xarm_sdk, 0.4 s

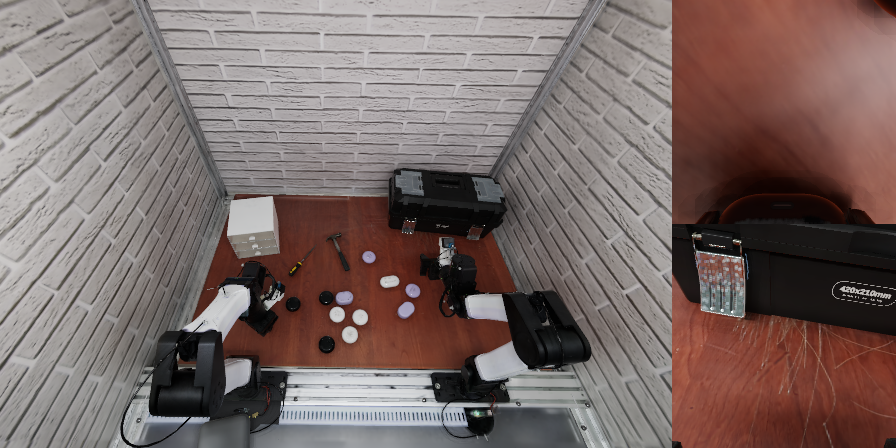R 385 -281 79, 91 4 -42, 7 -100 5, 88. L 166 302 17, -1 0 -100, -55 -83 1, 55. Camera -121 81 877, 63 -1 -78, 0 -100 2
right.set_servo_cartesian([385.4, -280.6, 78.9, 172.8, -65.0, 10.4])
right.set_gripper_position(850)
left.set_servo_cartesian([166.2, 302.3, 17.3, 179.6, 0.5, -33.4])
left.set_gripper_position(535)

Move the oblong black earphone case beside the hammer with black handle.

left.set_servo_cartesian([182.7, 288.0, 44.6, 179.4, 0.8, -34.0])
left.set_gripper_position(133)
